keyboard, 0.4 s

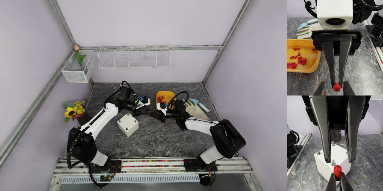R 47 680 389, -99 10 2, 2 2 100, 9. L 23 645 394, 87 48 -1, -2 2 -100, 22. Camera 877, 0 78 63, 100 0 0

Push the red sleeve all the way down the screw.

R> x5 L> r1 w1 x1
